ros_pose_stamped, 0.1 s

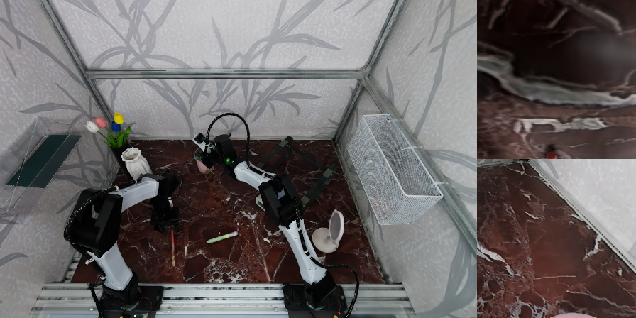R 534 117 146, 56 75 -34, 82 -55 15, 10. L 226 213 26, -30 -8 -95, 23 -97 1, 43. Camera -119 -54 885, 64 0 -77, 0 -100 0
right_pose: {position: {x: 0.5345, y: 0.1167, z: 0.1458}, orientation: {x: -0.701, y: -0.425, z: -0.531, w: 0.214}}
right_gripper: {position: 0.0097}
left_pose: {position: {x: 0.2259, y: 0.2127, z: 0.0264}, orientation: {x: 0.981, y: 0.111, z: -0.156, w: 0.024}}
left_gripper: {position: 0.0433}

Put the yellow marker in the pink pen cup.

right_pose: {position: {x: 0.5356, y: 0.1159, z: 0.1327}, orientation: {x: -0.701, y: -0.422, z: -0.534, w: 0.212}}
right_gripper: {position: 0.0247}
left_pose: {position: {x: 0.2232, y: 0.2118, z: 0.0089}, orientation: {x: 0.979, y: 0.115, z: -0.167, w: 0.020}}
left_gripper: {position: 0.0437}
